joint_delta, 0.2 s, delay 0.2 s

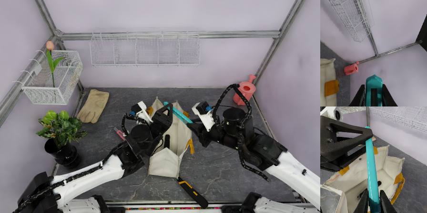R joints 43 60 64 -28 -5 -3, 247 -60 319, 62 67 -41, 74 -67 1, 17. L joints -53 71 47 32 -25 -67, 301 21 348, 88 -47 11, -25 -24 94, 24. Camera -115 59 866, 63 -1 -77, -1 -100 0

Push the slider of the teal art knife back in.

R538497498480550529499 L505496498499477503476
